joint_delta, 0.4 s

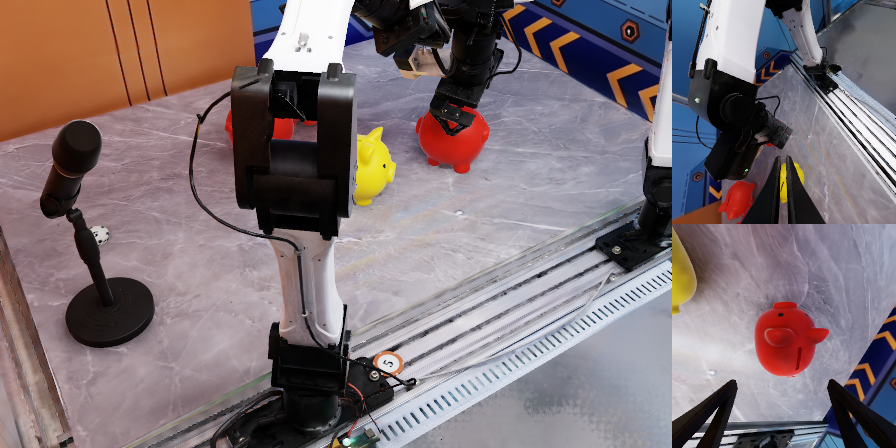R joints 42 99 82 -71 23 9, 286 -137 134, 31 -26 -91, 48 -79 39, 94. L joints -39 81 96 -66 42 73, 185 12 336, -3 -81 -59, -81 37 -46, 7. Camera -416 520 712, 64 -39 -66, -52 -86 0

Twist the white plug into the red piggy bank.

R500493500499501500501 L500500500500500500501
